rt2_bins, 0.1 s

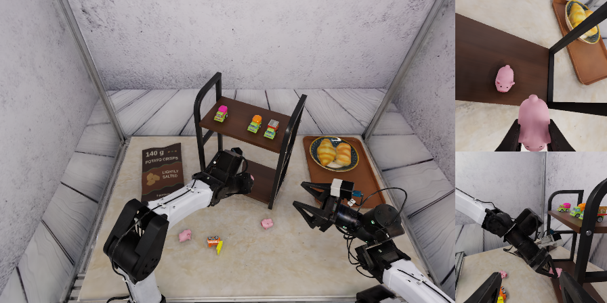R 230 -112 305, 48 86 15, 87 -49 -2, 61. L 382 15 147, 50 -53 -68, -30 -85 44, 22. Camera -147 86 893, 67 0 -74, -1 -100 0

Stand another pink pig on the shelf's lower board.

0 128 128 128 128 128 128 74 137 134 123 141 121 124 203
